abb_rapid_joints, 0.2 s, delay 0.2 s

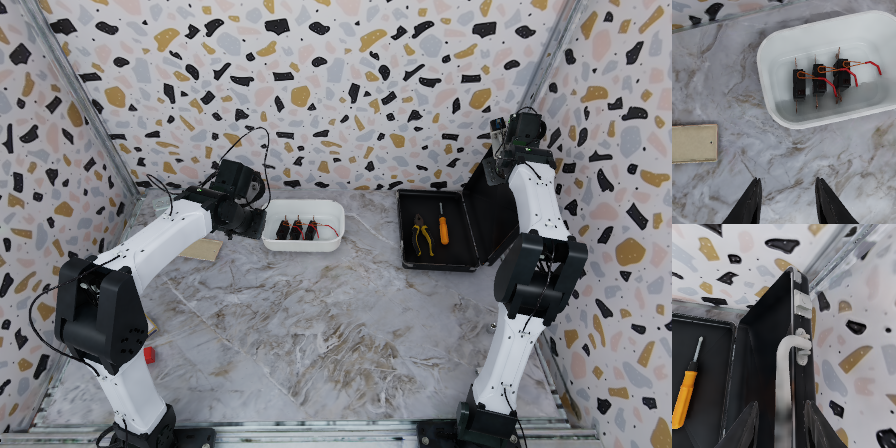R joints -14 120 120 -42 10 -24, 552 -473 259, 67 -35 -66, -7 -91 41, 32. L joints -21 104 89 -42 -4 -4, 439 154 179, 53 -13 -84, -25 -97 -1, 40. Camera -145 -12 855, 66 -4 -75, -3 -100 3
T_ROB_R: MoveAbsJ [-14.1,120.4,120.4,-42.0,9.6,-24.1], vmax, fine, tool0;
T_ROB_R: g_MoveTo 31.5;
T_ROB_L: MoveAbsJ [-21.0,103.7,88.7,-42.5,-4.2,-4.1], vmax, fine, tool0;
T_ROB_L: g_MoveTo 40.2;

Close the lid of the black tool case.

T_ROB_R: MoveAbsJ [-14.1,120.4,120.4,-41.8,9.6,-24.1], vmax, fine, tool0;
T_ROB_R: g_MoveTo 21.7;
T_ROB_L: g_MoveTo 40.3;
